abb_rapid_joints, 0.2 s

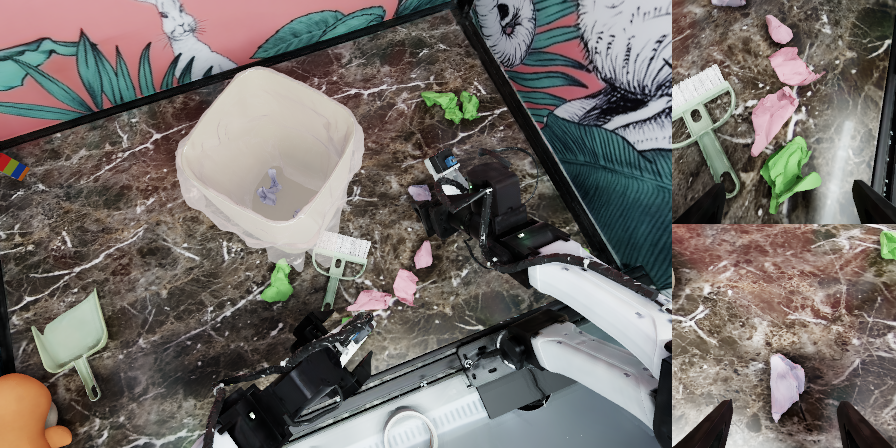R joints 2 70 23 0 -5 -5, 305 -276 55, 67 12 -74, 17 -98 0, 74. L joints -69 81 32 5 -2 0, 125 -29 63, 26 -65 -71, -93 -37 0, 87. Camera 131 -10 750, 26 -10 -96, -36 -93 0
T_ROB_R: MoveAbsJ [2.5,70.5,23.4,-0.3,-5.3,-5.4], vmax, fine, tool0;
T_ROB_R: g_MoveTo 73.9;
T_ROB_L: MoveAbsJ [-69.4,81.3,31.6,4.8,-2.5,-0.1], vmax, fine, tool0;
T_ROB_L: g_MoveTo 86.9;

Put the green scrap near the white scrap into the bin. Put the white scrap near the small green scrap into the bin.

T_ROB_R: MoveAbsJ [2.8,79.4,22.5,11.2,-4.9,-5.0], vmax, fine, tool0;
T_ROB_R: g_MoveTo 74.4;
T_ROB_L: MoveAbsJ [-72.3,87.9,30.5,12.4,-8.5,-6.3], vmax, fine, tool0;
T_ROB_L: g_MoveTo 82.1;
